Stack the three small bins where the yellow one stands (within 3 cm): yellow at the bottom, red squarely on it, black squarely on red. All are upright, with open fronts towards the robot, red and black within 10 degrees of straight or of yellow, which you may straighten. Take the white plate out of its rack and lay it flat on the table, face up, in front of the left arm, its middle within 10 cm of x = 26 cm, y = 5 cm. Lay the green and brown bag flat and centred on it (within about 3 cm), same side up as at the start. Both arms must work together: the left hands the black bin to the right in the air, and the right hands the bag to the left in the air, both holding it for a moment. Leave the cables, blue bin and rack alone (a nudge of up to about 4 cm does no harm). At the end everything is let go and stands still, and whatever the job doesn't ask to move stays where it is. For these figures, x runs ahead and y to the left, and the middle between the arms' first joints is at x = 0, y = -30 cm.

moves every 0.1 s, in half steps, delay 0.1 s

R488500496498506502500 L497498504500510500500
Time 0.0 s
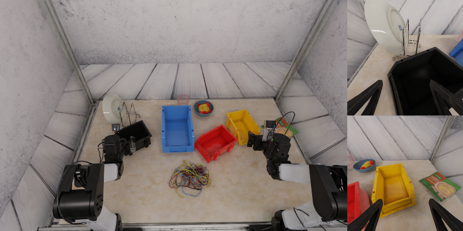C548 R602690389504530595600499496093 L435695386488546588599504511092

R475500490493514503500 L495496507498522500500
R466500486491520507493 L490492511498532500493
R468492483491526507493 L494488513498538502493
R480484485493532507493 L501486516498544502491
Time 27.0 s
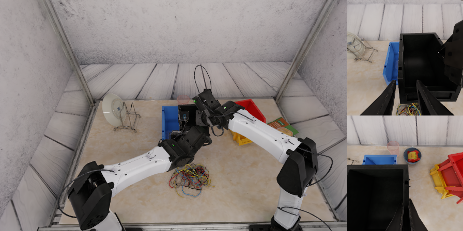C548 R534667392496573568600501504010 L509662369502553585600497499039

R529488511502498500491 L435474479495484479500
R555484521502494500491 L426500496489482478500
R578482529502492500491 L426520508486484475500
R563480521504492503491 L449526504486488484500
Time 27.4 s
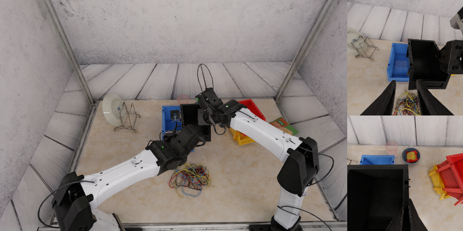C548 R541667395497574567600500504010 L500657368503553585599485506039

R554476515504488503491 L452522506489490478500
R552476517504486503491 L452518510490492474500
R560482520502482502491 L437518516491488468500
R548486514502486502491 L455506513494492473500
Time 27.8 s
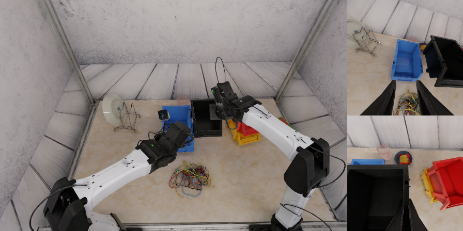C548 R551665400495574567600501507010 L491661370504557582596476512039

R552484515504486503491 L464504512497492469500
R554482517504484503491 L461508516497492467500
R560480518503482505491 L446512519496490463500
R542482513504486503491 L459508514499492471500
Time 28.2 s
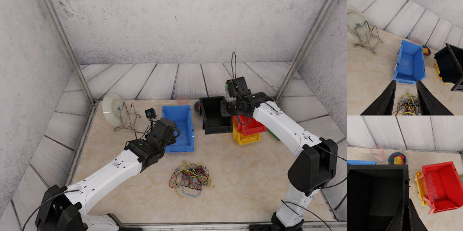C548 R562664404493575566600501510010 L484662373507558581592464518039

R546476516506486503491 L463502514501494470500
R548472518506484503491 L459504518502494466500
R547470522505482505491 L448506522502490464500
R560466528506482503491 L439506526505488460500
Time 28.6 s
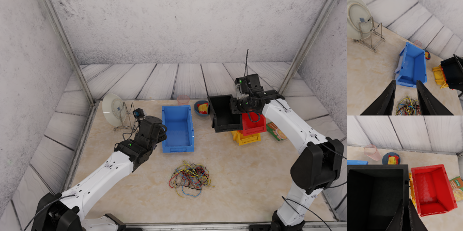C548 R573663407491575565599501513010 L475664376510557582585452523039

R564472529504482503491 L439504528507490455500
R541492521500482502491 L452500522508494463500
R534508518496482501491 L451498524510496461500
R534518518492482501491 L453494529515498460500
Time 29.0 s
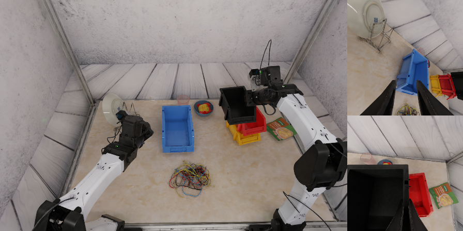C548 R586657412490572569599500514010 L465667380514553583574439527039

R522514514493484503491 L455494525514496466500
R524508516495484503491 L451494526516498466500
R528506513495486503491 L450494530518500464500
R516506513495486503491 L457498525515500470500
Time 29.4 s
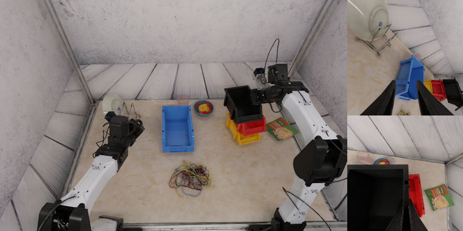C548 R592657414487573567598500519010 L455668384517545587562426526039

R514510510495488503491 L455504527515502472500
R513514508493488505491 L455500529517504470500
R511514508493488505491 L438500534521504469500
R507514507495488505491 L429502535521504469500
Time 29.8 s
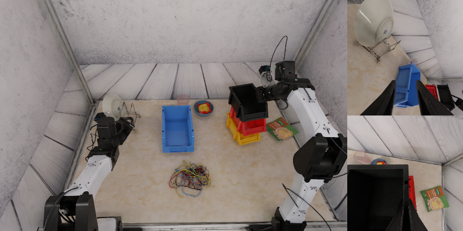C548 R596656417486573567598500521010 L444670389520538590552418523039

R500516502495490505491 L438500532525510472500
R494516501495492505491 L440492533527514474500
R488514502495492505491 L438490532528518476500
R488514502497494506491 L436488532528520480500
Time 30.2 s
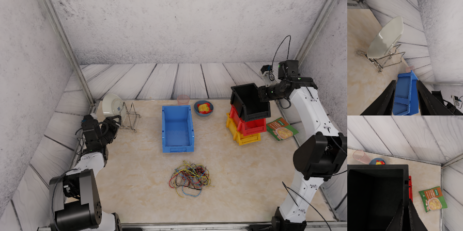C548 R598656417485574566598500522009 L431675395524528593541410517039

R488514502497494506491 L462476522525518486500
R488514500497494506491 L461464526526520490500
R490514500497496504491 L457460529528524490500
R492514501 L457470525523518494500
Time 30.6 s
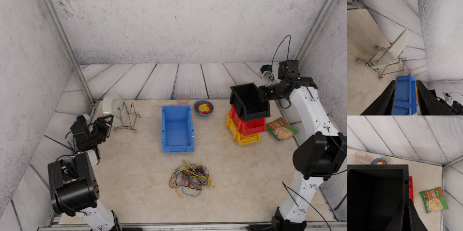C548 R597656417483574566597501524009 L423675400532518593535407506039

R496512501 L452486520517518493505
R500512500 L463486516517522495505
R500510500 L465482517515520496500
R500506500 L464486512513516496500
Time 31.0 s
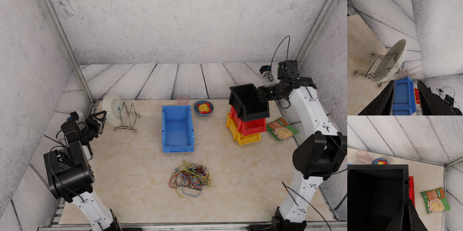C548 R597658417482574565597502524009 L414676405538511592532405498043

L473490506511516496500
L474492508511516496500
L479496505507512497500
L481496503505510497500
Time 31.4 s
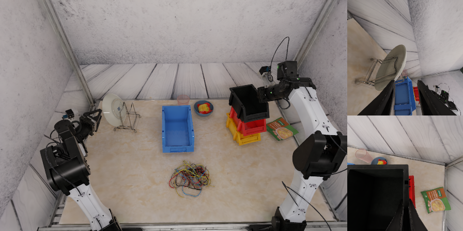C548 R597658417482574564597502524009 L410676407543506590531405492043

L484494501505510497500
L481496503504508499500
L479502503503508496500
L479504503503508496500
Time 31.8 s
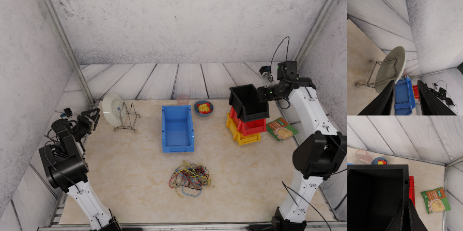C548 R597658417482574565597502524009 L408675408546505588530405489043

L477502502503508496500
L482502501502506498500
L488500498
L492500497
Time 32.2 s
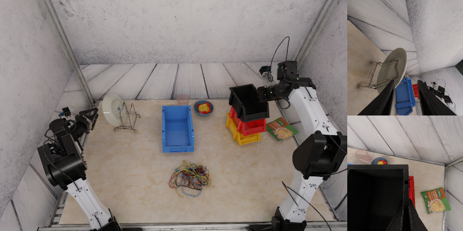C548 R597658417482574565597502524009 L406675409549503587530405487043

L492500497
L492500497
L492502497
L492502499
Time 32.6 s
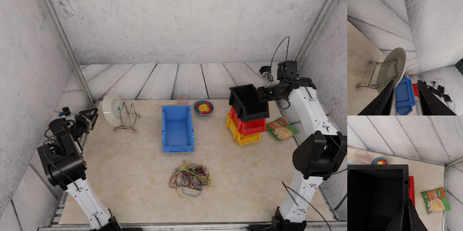C548 R597658417483574565597502524009 L406675408549503587530405486043

L494502499
hold
hold
hold
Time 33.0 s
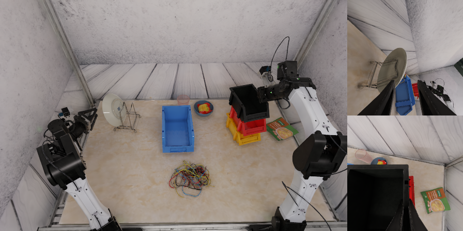C548 R597658417483574565597502524009 L405675408550503587529405487043

hold
R515504505500498502491 L507500517500508500500
R531508509 L517502535500518502500
R537510512497498504491 L522504550500524502500
R537506512 L532512552496528501500
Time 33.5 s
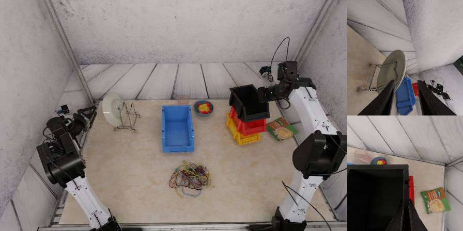C548 R600660418482575564597502524009 L404673413553501585530406482043

R523498510 L543518550492530501500
R504494501503496505491 L547520548492530501500
R496494499503496505491 L545518544492526501500
R492498499503496505491 L546520542492522501500
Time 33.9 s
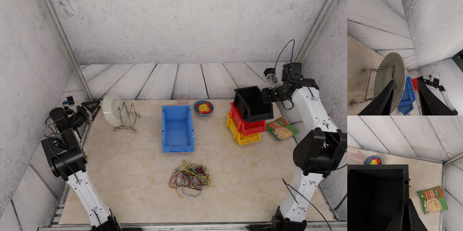C548 R604662419483576563597503523009 L409673422565502576529407478043

R494500497504496503491 L548520540492518499500
R494500497 L548520540492516499500
R494494497504496503491 L536520526492510499500
R495498491 L524518512492506499500
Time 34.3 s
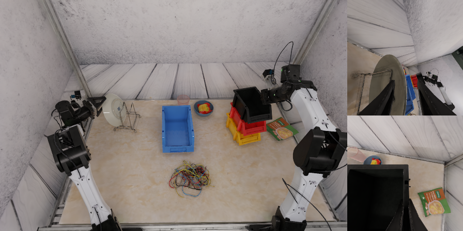C548 R604664420482575564597503523009 L415674429570503571527407477043

R498496488 L514516502494504499500
R498496488 L510512502
R499494484 L508510501
R499496484 L508510501
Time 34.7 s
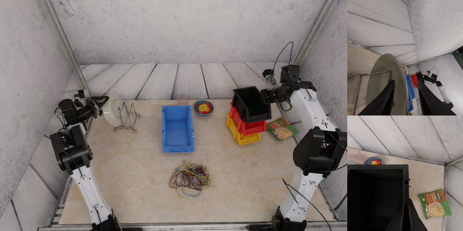C548 R604664421482574565597503524009 L416675429571504570527406478043

R499494484 L508510501
R499494484 L506508501
R499494484498498502527 L504506501498500500460
R499494484498498502527 L502502500500500500460
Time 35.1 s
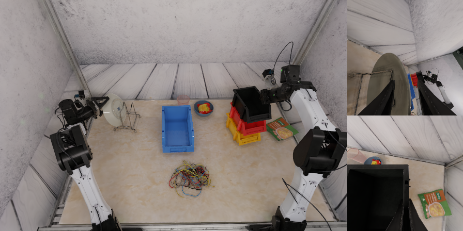C548 R603665421481574565597503524014 L416676429572505570527406479024

R496494487498498502521 L502500500500500500477
R497490493 L500508500496498497494
R503464484 L500506500498498498494
R509438473 L498506500498498498494
